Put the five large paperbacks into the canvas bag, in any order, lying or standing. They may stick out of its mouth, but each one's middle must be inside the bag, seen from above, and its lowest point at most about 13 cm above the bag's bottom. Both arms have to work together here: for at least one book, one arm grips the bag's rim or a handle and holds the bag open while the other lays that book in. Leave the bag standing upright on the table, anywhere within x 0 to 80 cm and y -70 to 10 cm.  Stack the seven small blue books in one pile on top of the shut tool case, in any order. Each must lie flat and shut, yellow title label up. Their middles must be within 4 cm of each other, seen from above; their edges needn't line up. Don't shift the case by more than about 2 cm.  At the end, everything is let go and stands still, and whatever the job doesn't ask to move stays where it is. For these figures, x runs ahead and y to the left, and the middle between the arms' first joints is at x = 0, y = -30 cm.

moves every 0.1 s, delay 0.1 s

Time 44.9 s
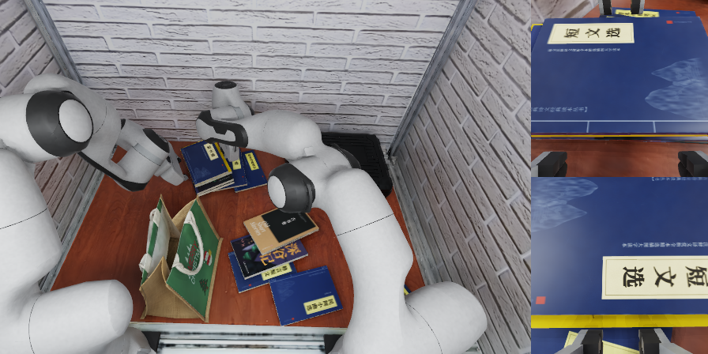C551 R468710445491599494456502590025e533627349 L431714427545587521544499410078e405587339

hold
L501501500
R499501501 L503501500
R499503501 L504502501
R499504501 L504503501e491504502
R499504500 L504504501e489505502
R499504500 L503504500
R498504501 L502505499
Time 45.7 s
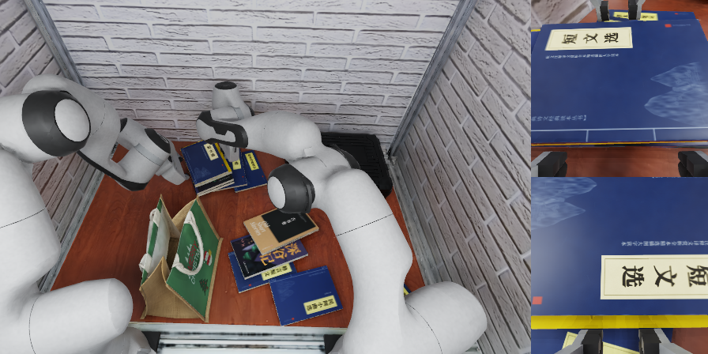C551 R468711445491599493456502590025e533628349 L432713427545587522542501409078e404587339

R498503501 L501505498
R499503501 L501504498e491504501
R499504501 L502504498e489505501
R499504501 L501504498498498499500
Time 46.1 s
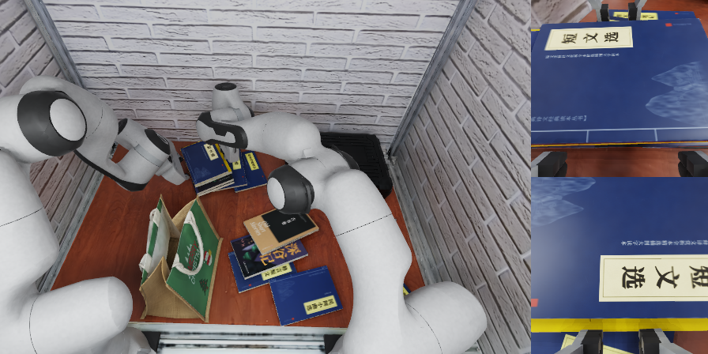C551 R468711445492599493456502590025e533629349 L432714428545587521542501409078e402588339

R499504501 L500504498
R499504501 L500504498
R499503501 L501502499
R499503501
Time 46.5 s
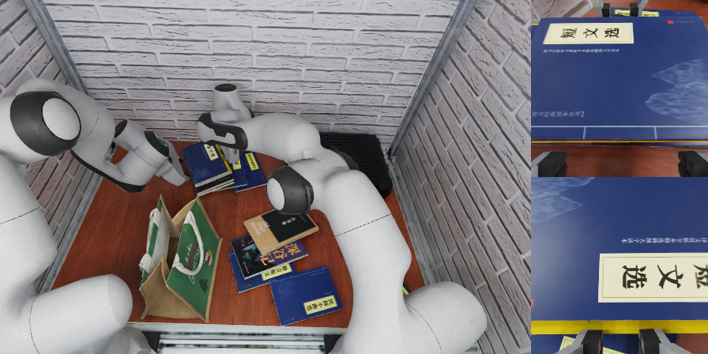C551 R468712445492599493456502590025e533630349 L432715427546587521544499410078e400589339

R499503501 Le493502499
R499504501 Le491502499
R499505501
R499505501 L498501499
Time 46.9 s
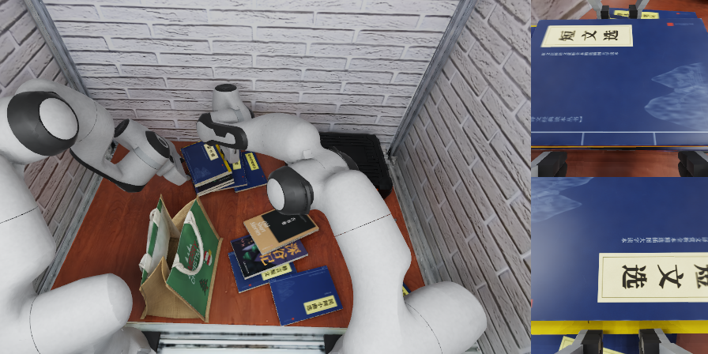C551 R468713445492599493456502590025e533630349 L433714427545587521544499410078e399589339

R499505501 L498501499
R499505501
R499505500
R499505500
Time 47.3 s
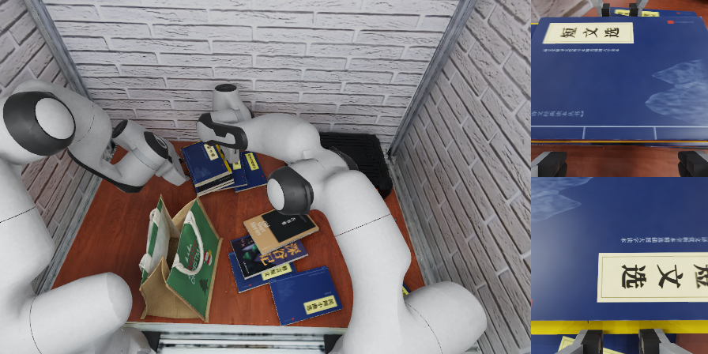C551 R468713445492599493456502590025e533630349 L432715427545587521544499410078e397589339

R499505500
R499505500
R499505500
R499503500
R499501500
R499499500
R499498500 L500499500
R499496500
R499494500
R499492500
R499491500 L500498500
R499491500
R499491499 Le495500499
R500492499 Le495500499
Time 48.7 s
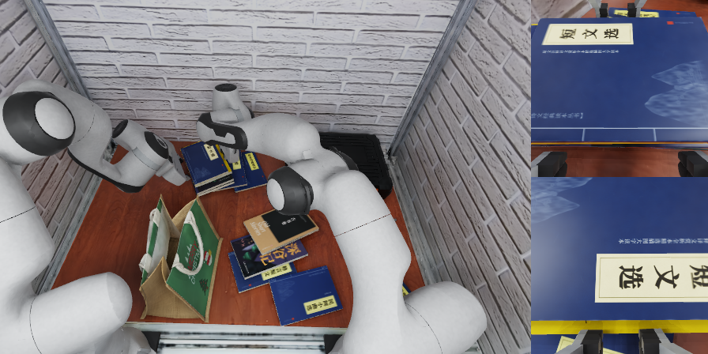C551 R467712445491599494456502590025e532630349 L432715427545587521544499410078e397589339

R500492499
R500492499
R500492499
R500493498 L501502500
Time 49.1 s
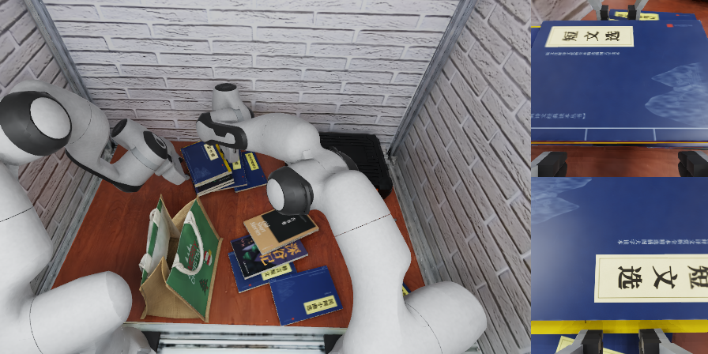C551 R467712445491599494456501590025e532630349 L432714427545587521544499410078e396589338

R500494498
R501495497
R501497497
R501498496
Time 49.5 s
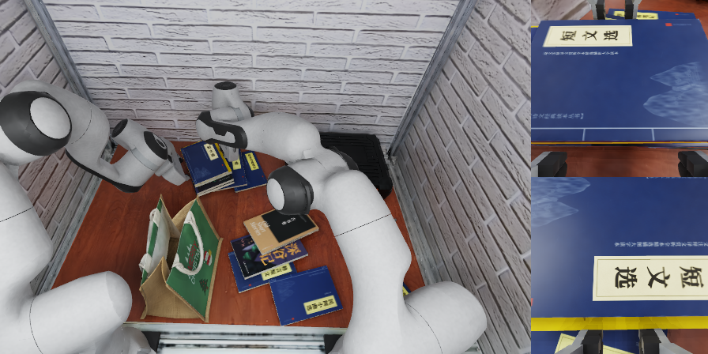C551 R467711446491599495456501590025e532630349 L432714427545587521544499410078e396589338

R502500496
R502501496
R502500498
hold
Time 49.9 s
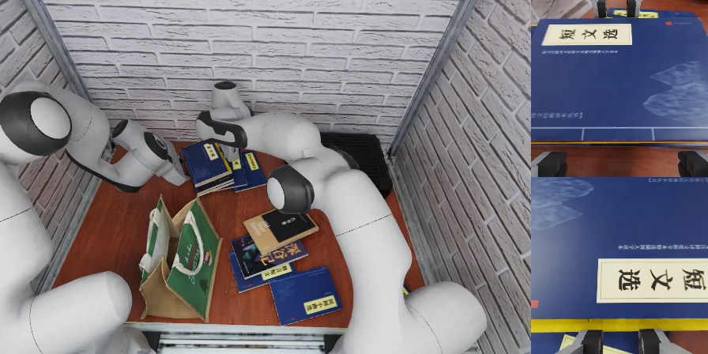C551 R467710445491599494456501590025e532629349 L432714427545587521544499410078e396589339

hold
hold
hold
R499501500 L501499501
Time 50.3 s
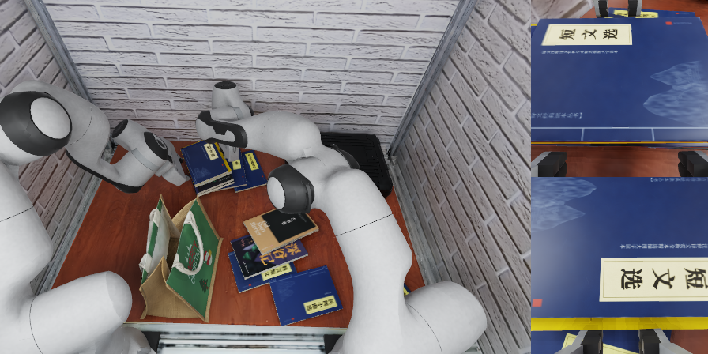C551 R467710445491599494456502590025e533628349 L432714427545587521544499410078e396589339

R498500499 L502499502
R496500498 L503499502
R494500498 L504499503
R493500497 L504500503
R491500496 L505500504
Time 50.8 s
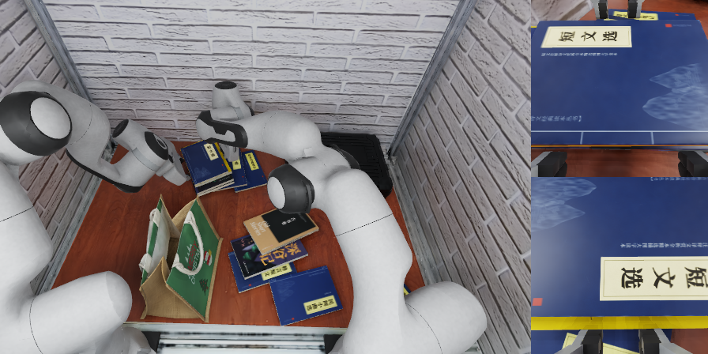C551 R467710445491599493456502590025e533628349 L433714427546587521544499410078e396589339

R487501494 L508500505
R484501493 L511499506
R483501492 L513498506
R482500491500500501500 L515497507501501499500
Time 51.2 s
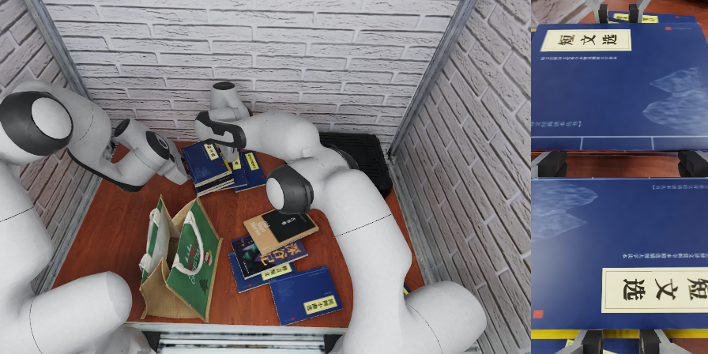C551 R466710444491599493456502590025e532628349 L434714427546587521544499410078e397589339

R478500489 L518495508
R475500487 L521494509
R475500487 L521494509
R475500487 L521494509
R475495486499499504500 L521489508
R474491485498499506500 L521485507
R474483482497499508500 L520476504
R474476480495499510500 L520467502
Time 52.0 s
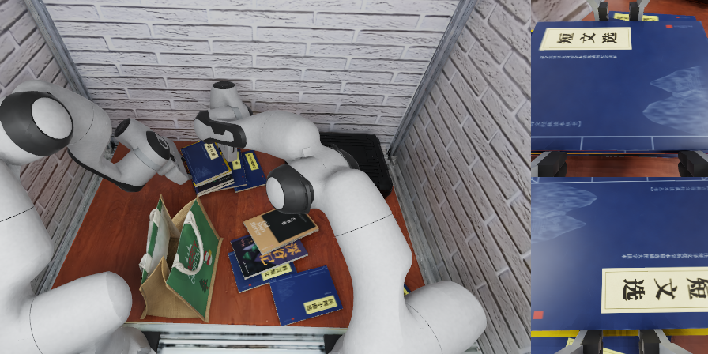C551 R466709444491599494456502590025e532627348 L434714427545587521544499410078e397589339

R474472478495499512500 L520459500
R474471476494499513500 L519453497
R474478475494498513500 L519455495
R474485476493498512500 L518459494
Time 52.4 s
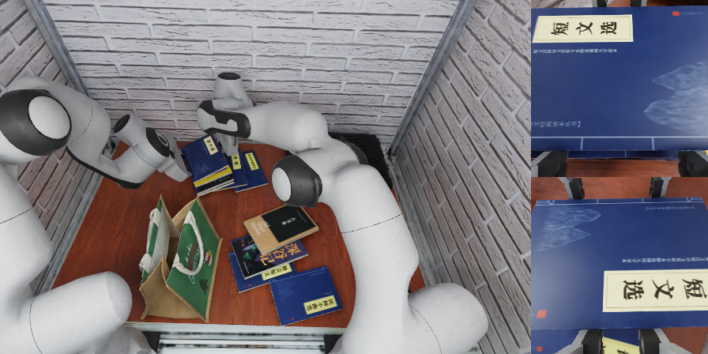C551 R466702444485599492457501590025e535621348 L435710428545587522543500410078e398587337

R473494477495497510500 L517468495
R473501479496497508500 L517474497
R473505481497497506500 L517479499
R473506482497497505500 L517480500
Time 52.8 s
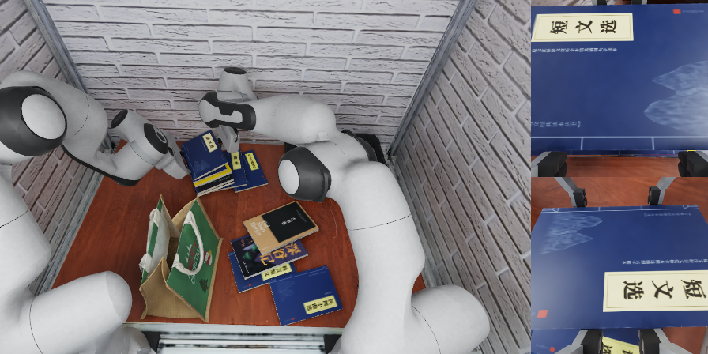C551 R466696442479597489458501591025e538616348 L435705426544587522543500410078e399583334

R473505483497497505500 L517480501500500497500
R474505484498497505500 L518479502
R474504484498497505500 L518479502
R474504484498497505500 L518479502
R478503484498498505500 L522479502500501497500
R483502483498499505500 L526478502500502497500
R495500482498500506500 L538476502500504498500
R506497482498502506500 L549474502500505498500
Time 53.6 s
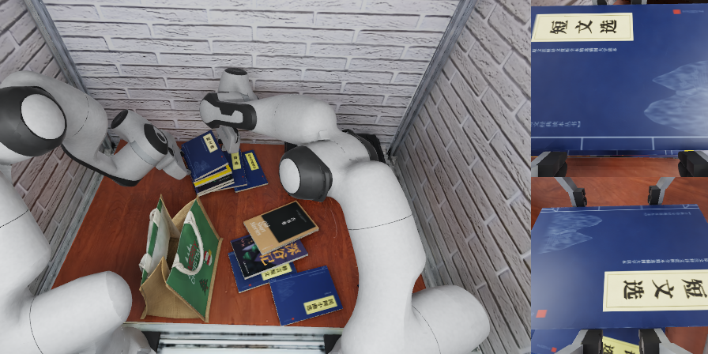C551 R467697442478597488458502591025e539614348 L436705426545587521543500410078e399583334

R517494481498503506500 L559472503500507499500
R523491481498504506500 L565471503500508500500
R512492482499503506500 L555473502499507500500
R511491481500503506500 L555474501499507500500
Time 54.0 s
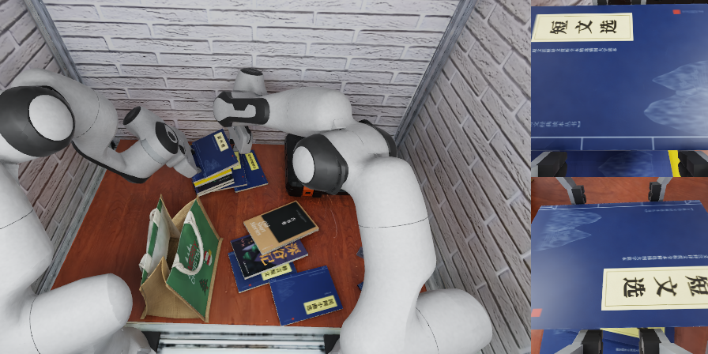C551 R479696441476596488463503593025e545606347 L447702427545587519539501408078e403582335

R510492481500504506500 L554475501499508500500
R501494482500503506500 L545477501499507500500
R505493483500503506500 L550477501499507500500
R508492484500503506500 L553476502499507500500
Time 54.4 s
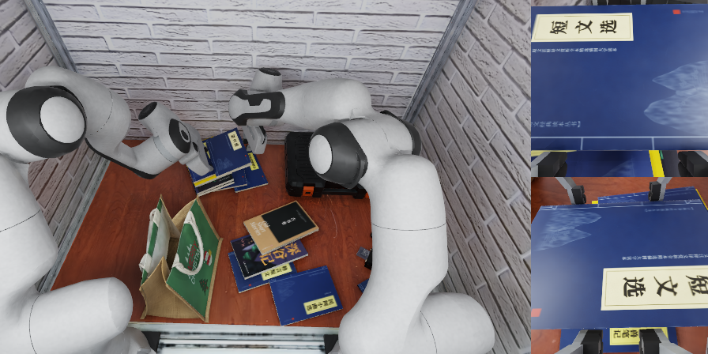C551 R491694439475596489468503595025e552598345 L458700427546587517533501406078e408582335

R501493486500502506500 L546477502499506500500
R505493486500503506500 L551477502499506500500
R508493487501503506500 L554477502499507501500
R500495488501502506500 L547479502499506501500
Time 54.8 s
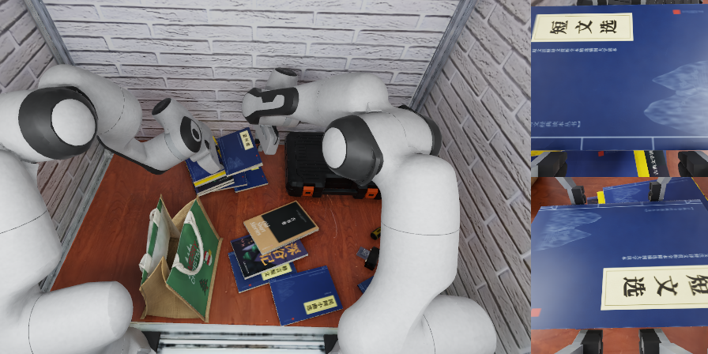C551 R501692438473596490473503596025e557593343 L467697427546588514528501404078e412582336

R504495488501503506500 L551480502499507500500
R507495488501503506500 L555481502499507500500
R500496490501502505500 L547483502499506500500
R504495491501503505500 L552485502499506500500
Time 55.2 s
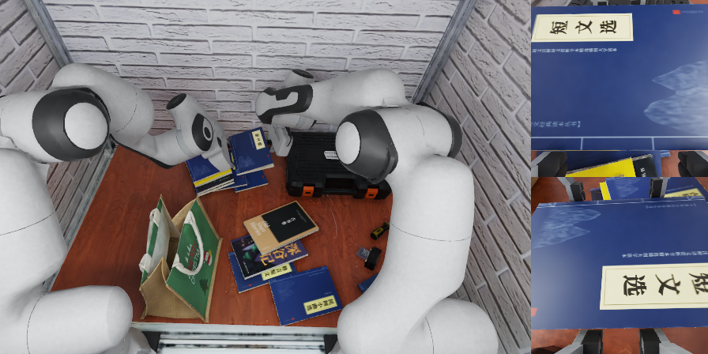C551 R512691436471595491478503598025e561588340 L477695427545589512523501403078e417582336

R507495492501504505500 L556488503499507500500
R500496493502502505500 L549490503499506500500
R505496494502503505500 L554492503498506499500
R508496494502503506500 L558494503498507499500
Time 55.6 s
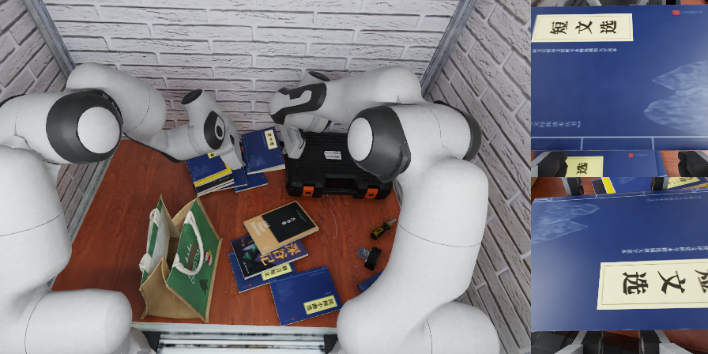C551 R521691435470595492483503598025e565585338 L486693427544589510518502402078e422583337

R500496495502502505500 L550494503498506499500
R505495496502503505500 L555494503499506499500
R508495497502503505500 L558494503499507500500
R500495498502502505500 L550494503499506500500
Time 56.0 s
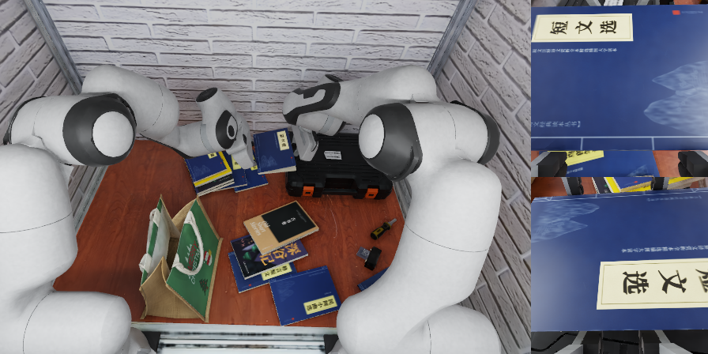C551 R533692433468594493488503599025e570583336 L497693428544590507512502401078e427586339

R505495498503503504500 L555494503498506500500
R507495499503503504500 L557494503498506500500
R501494499503502504500 L551494502498506499500
R501494500502502504500 L552494502499505499500
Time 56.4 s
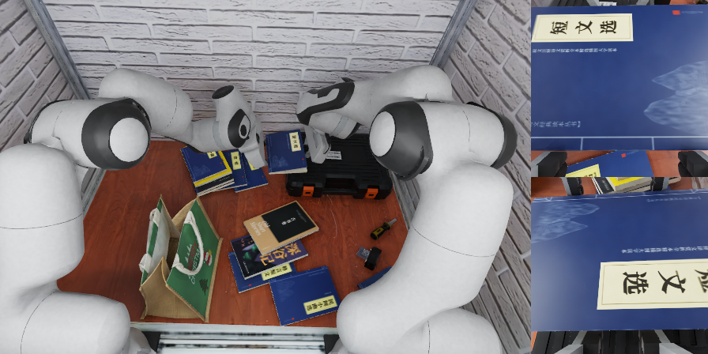C551 R542692432466594495493503600025e573581334 L506693428542590505508502400078e431589340

R499494501502502504500 L549494501499505499500
R497495501502502504500 L547494501499505499500
R492495502502501504500 L542493501499504499500
R489495503503500503500 L539493500499503499500
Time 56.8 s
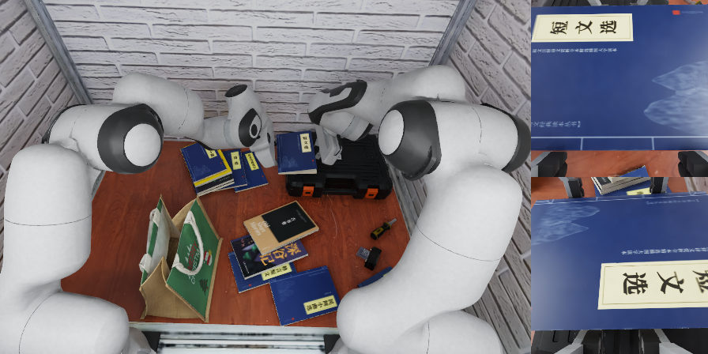C551 R551692431465594497498503600025e576580332 L515693429542591503503502400078e436593342

R486495503503500503500 L536493500499503499500
R484495504502499503500 L534492500
R483495504502499503500 L533492499
R482495504502499503500 L533491499499502499500
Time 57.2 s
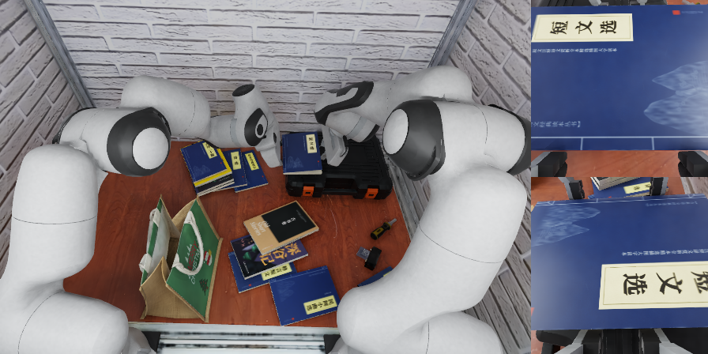C551 R556692430464593498501502600025e578579332 L521693430542591501500501400078e438595343

R479495504502498503500 L529491498
R479495504502498503500 L530491498
R480495504502498503500 L530491498499502499500
R478495504502498503500 L529491498
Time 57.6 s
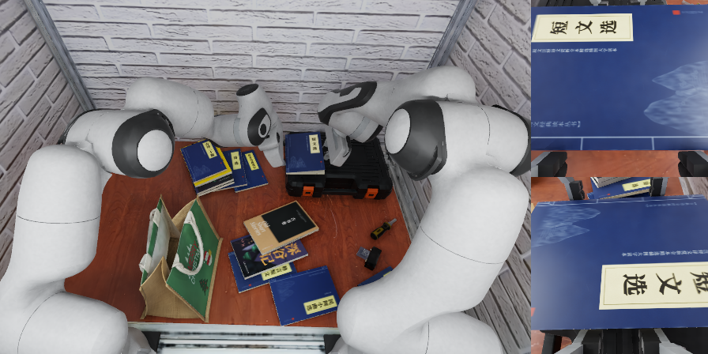C551 R559692430464593499502502600025e578579331 L523694430542591501499501400078e440597343

R476495504502498503500 L527491498
R474495505502498503500 L525490498
R473495505502497503500 L523490497
R472495505502497503500 L523490497
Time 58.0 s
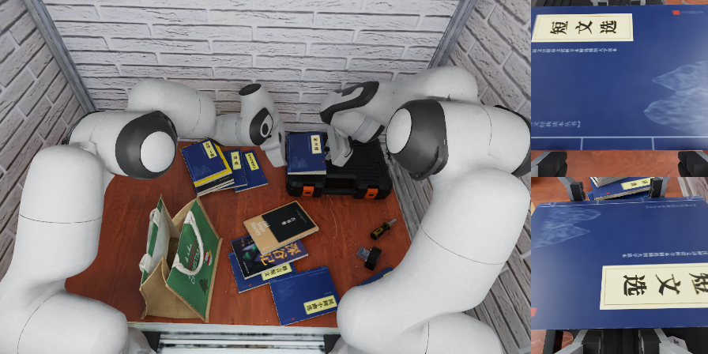C551 R560692430464593499503502600025e579579331 L524694430541591500498501400078e440598344

R472495505502497503500 L523490497
R472496505502497503500 L523490497
R472496505502497503500 L523490497
R472496505502497503500 L523490497
R472500505502497503500 L523493497
R472503505502497503500 L523496498
R472512506502497503500 L523504498
R472520507502497503500 L523511499
R472524508502497503500 L522512500
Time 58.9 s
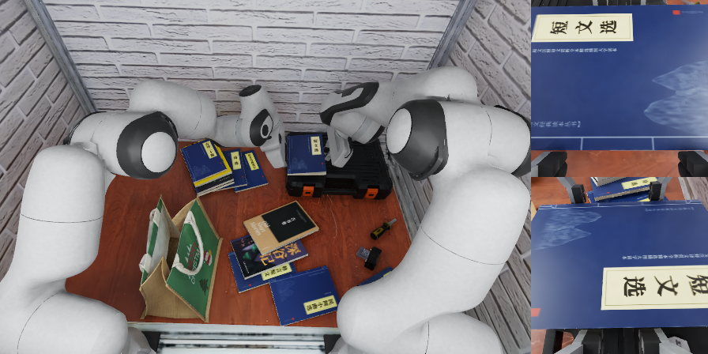C551 R560692429464593499503502600025e579579331 L524695430541591500498500400078e441598344

R472526510502497503500 L522512502
R472523511502497503500 L522507503
R471519512502497503500 L521502504502500498500
R471513512502497503500 L521496504503500498500
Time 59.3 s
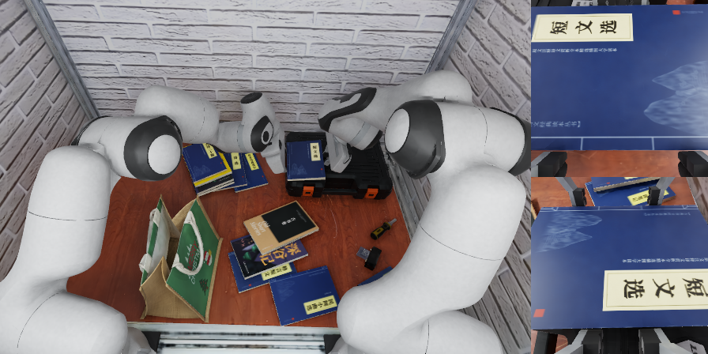C551 R560698429464593499503502600025e579581333 L525702429541591498498498400078e442602346

R471508512501497503500 L521491504503500498500
R479506511502497503500 L514489505503500498500
R485505511502498503500 L508489505
R490506511502498503500 L504490506
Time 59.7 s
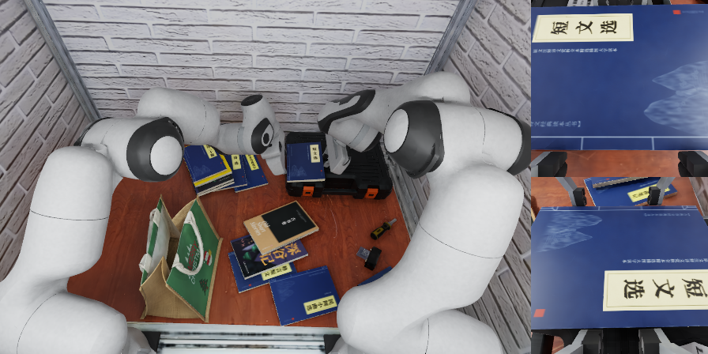C551 R560700429464593500503502600025e580582334 L525704429540591498498498400078e442603346

R490506510502498502500 L503490505
R494506510502497502500 L500491504501500499500
R497506510502497501500 L497492503
R500505510502498501500 L494493502
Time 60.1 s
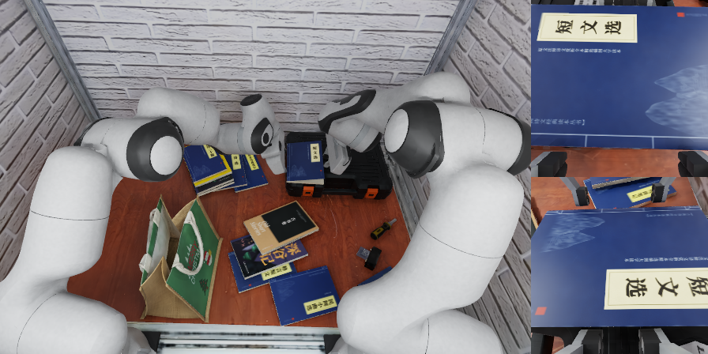C551 R560700428463593500504502600025e580582334 L525703430541591499499500400078e442603346

R503505511502498501500 L492494502
R505505510502498501500 L491494501
R506505510502498501500 L491495500
R503505510502498501500 L492495498
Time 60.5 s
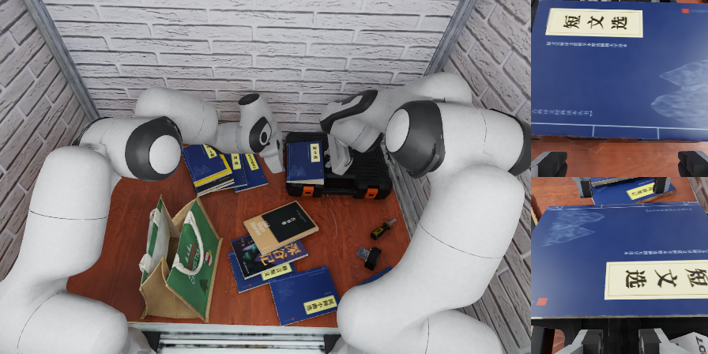C551 R562700428464593500504502600025e580582334 L523703431541591500500500400078e441603347

R500505510502497501500 L495495496
R497505510502497501500 L496495495
R495505511502497501500 L498494495
R495504511502497501500 L498494495
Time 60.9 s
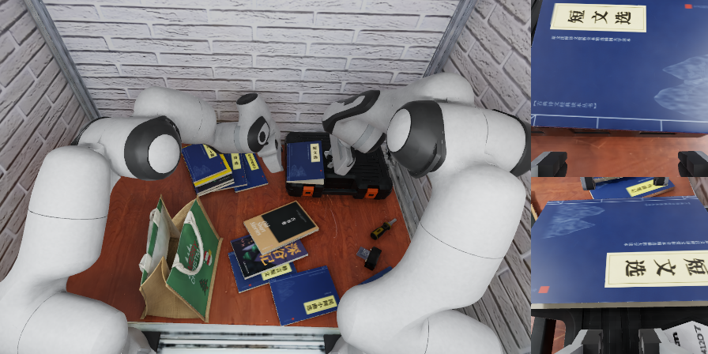C551 R564700428464593500504502600025e581582334 L521704432541591500500500400078e441603347

R495504511502497501500 L498494495
R495504511 L498494495
R495503511 L498494495
R496502509 L498493496
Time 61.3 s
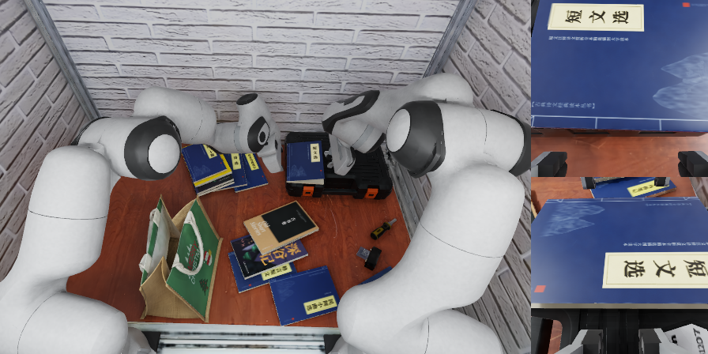C551 R564701429463593500502501600025e581582334 L521704432541591500499500400078e441603347

R498501506 L498493496
R500500502 L498494497
L498497498
R501499498 L498499499
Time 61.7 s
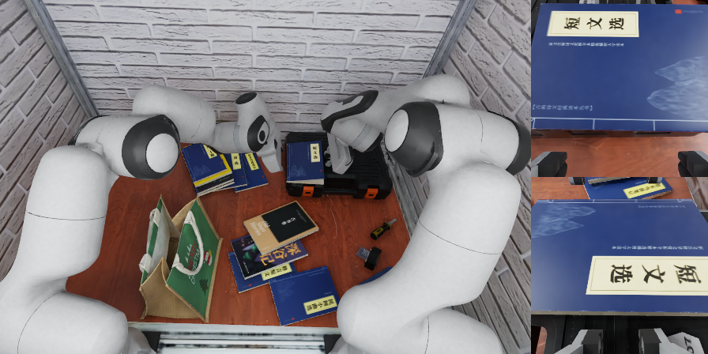C551 R563702431462593501502500600025e581584336 L521702431542591500498500400078e440602346

R501499498
R501499498 L499502500
R501499498
R501499498
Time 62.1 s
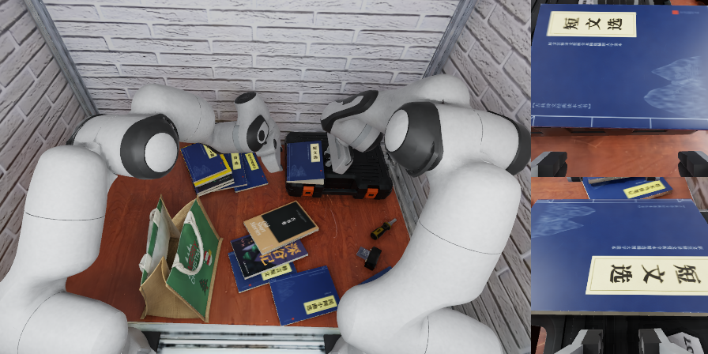C551 R563702431462593501502500600025e581584336 L521702430542591499498500400078e440601346

R501499498
R501499498
R501499498
R501499498
R501499498 L502500501
R501499498 L502500501
R501499498 L502500501
R501499498 L502500501
R501499498 L502500501
R501492498 L501493502
R502484499 L500487502
R498472499500498499500 L495474501500498501500
R494463499500496498500 L490462499500496502500
R465472502499493497500 L463471489499493503500
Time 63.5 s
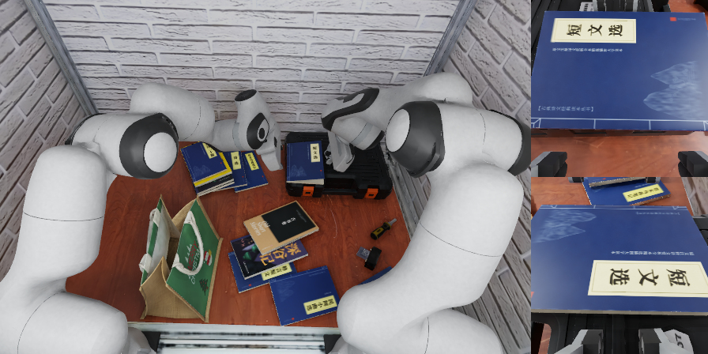C551 R563698432463593501500499600025e580582334 L521699431542591499498500400078e439599345

R436484506499491496500 L438484478499490504500
R411498509499490495500 L414500466498488505500
R398507513499489494500 L401508460499487505500
R397511518499490494500 L397511459499487505500
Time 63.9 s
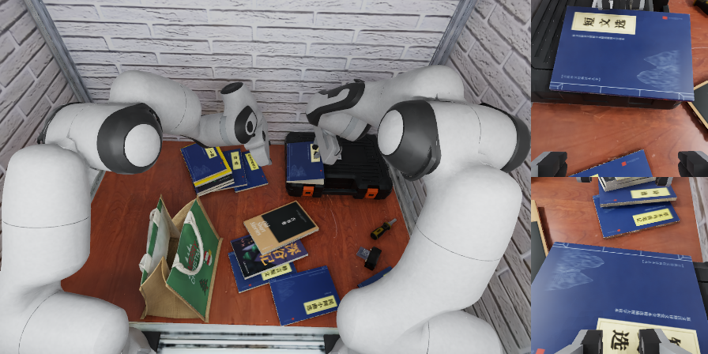C551 R546691431467595498489498599025e574580333 L506694429539592501507498400078e434590340

R400514524500490494500 L398509460500487505500
R403517527500490495500 L401508468500487505500
R405519528500490495500 L404507476501486505500
R405519528499489494500 L405508490501486505500
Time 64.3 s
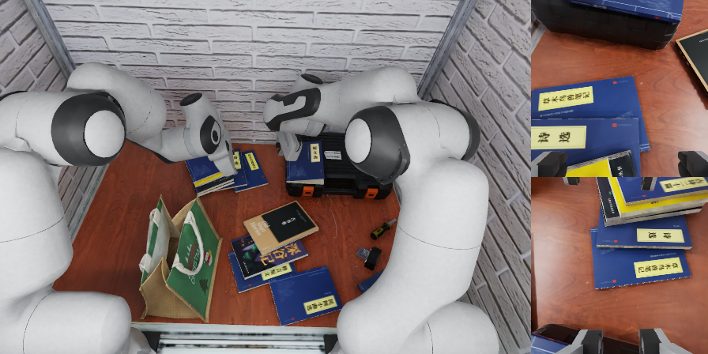C551 R515692434474596496476498597025e562585337 L476698421534594504520496402078e423580334

R405519528499489493500 L407509501501485505500
R406518528499489493500 L412510510501485505500
R407518529500490493500 L417511516501485505500
R424528526500492494500 L438520513501489504500
